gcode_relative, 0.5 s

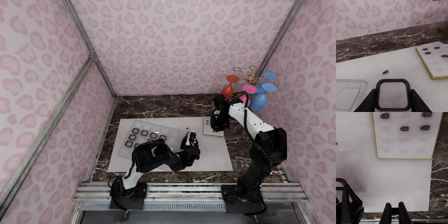R 319 -196 132, -1 9 -100, -13 -99 -9, 12. L 306 -49 69, 96 -15 -24, -18 -98 -10, 47. Camera -117 36 887, 60 6 -79, 4 -100 -5

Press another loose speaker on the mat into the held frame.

T1 G91 G1 X18.8 Y54.4 Z11.0 A0.6 B-0.9 C0.2 S0.0
T2 G91 G1 X19.4 Y-2.7 Z5.8 A0.0 B-7.4 C0.6 S3.8
